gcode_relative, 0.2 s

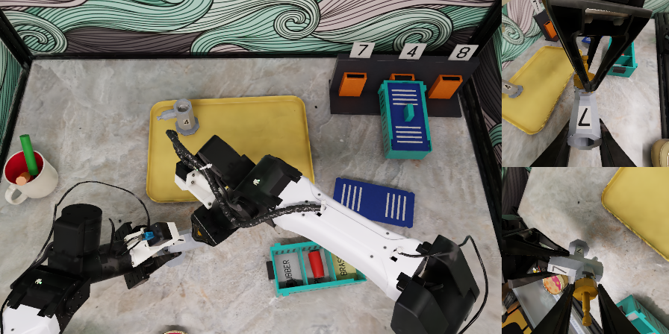R 232 82 154, -7 48 -87, 67 -63 -40, 35. L 211 144 132, 37 -73 -57, -92 -38 -12, 36. Camera 3 2 901, 43 -1 -90, 0 -100 0

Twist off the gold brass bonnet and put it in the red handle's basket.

T1 G91 G1 X-0.3 Y0.4 Z0.1 A-0.2 B-8.4 C15.0 S28.1
T2 G91 G1 X0.0 Y0.1 Z-0.3 A0.0 B0.1 C0.0 S0.0
